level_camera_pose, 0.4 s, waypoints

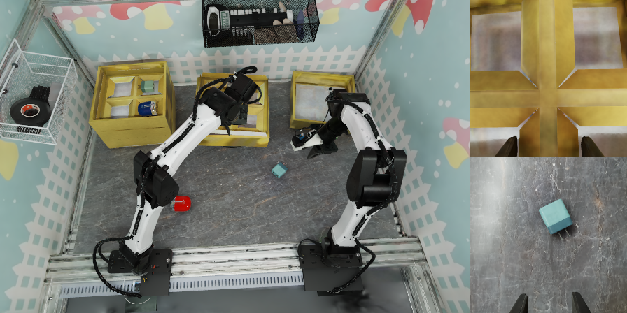R 245 844 447, -39 91 -12, -30 0 95, 28. L -14 773 550, 2 85 52, 100 2 -7, 45. Camera 979, 0 89 45, 100 0 0
R561711362461591488470500595028 L496693387502585552600502493045

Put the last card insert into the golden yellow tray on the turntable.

L496695391502583556600500496043
